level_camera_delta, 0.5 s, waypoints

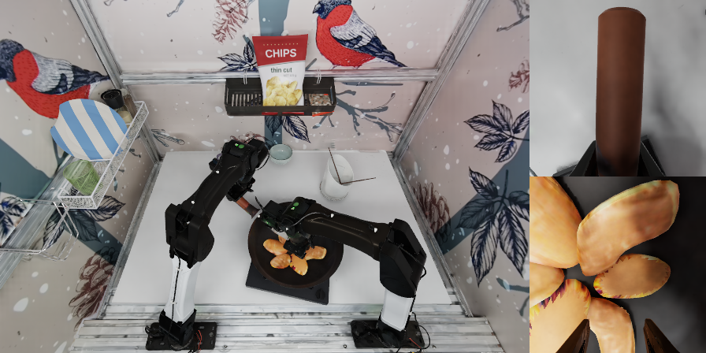R 118 775 362, 23 95 20, 49 -29 82, 47. L -115 702 509, -29 94 19, 60 2 80, 31. Camera 884, -1 77 64, 100 1 0

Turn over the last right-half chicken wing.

R518505482464468480501 L500500500500500500493
